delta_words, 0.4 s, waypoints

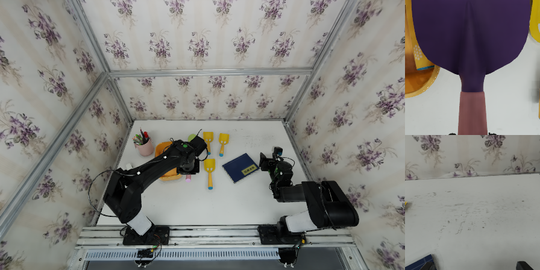R 345 755 493, 1 22 97, 100 5 -2, 59. L -74 741 390, -2 98 19, 100 2 2, 22. Camera 877, -1 76 64, 100 1 0

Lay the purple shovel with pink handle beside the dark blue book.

R right 0 tipaway 0 open 1 L right 150 down 34 near 73 tipaway 3 tipleft 1 close 22
